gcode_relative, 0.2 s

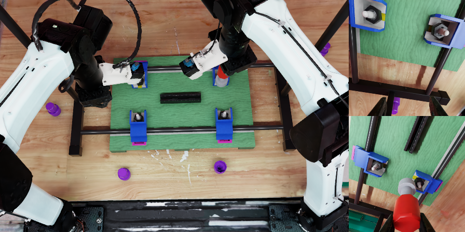R 339 -101 173, -2 1 -100, 92 40 -1, 30. L 294 201 133, 0 0 -100, -97 -23 0, 49. Camera -7 3 846, 32 3 -95, -1 -100 -3

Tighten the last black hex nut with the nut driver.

T1 G91 G1 X12.8 Y0.5 Z-9.1 A-0.4 B0.0 C16.2 S17.9
T2 G91 G1 X0.0 Y0.0 Z0.0 A0.0 B0.0 C0.0 S49.9
